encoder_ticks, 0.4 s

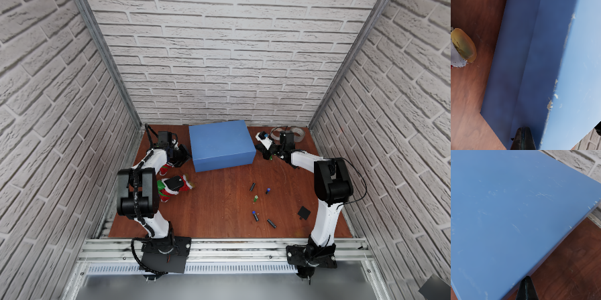R joints 14 119 77 6 -40 -33, 496 -76 113, 46 76 -47, 88 -46 12, 0. L joints 8 94 60 -26 32 -39, 395 270 115, 50 -46 -73, 43 -60 68, 0. Camera -135 83 886, 61 1 -79, 7 -100 4
2204,3400,2921,2117,1599,1676,0,2142,3115,2732,1757,2407,1599,0

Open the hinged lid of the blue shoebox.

2223,3386,2898,2144,1602,1697,0,2131,3123,2754,1745,2431,1610,0
